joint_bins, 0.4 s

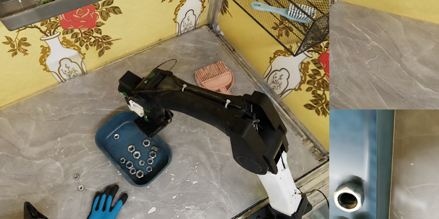R joints 27 127 107 -69 -6 10, 382 -97 70, -4 10 -99, 29 -95 -11, 5. L joints -2 75 3 61 -11 -10, 319 331 118, 96 17 -20, 20 -97 14, 90. Camera 124 -14 744, 41 -20 -89, -47 -88 -2

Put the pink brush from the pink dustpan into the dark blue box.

128 127 127 129 127 128 112 128 128 128 128 128 128 255
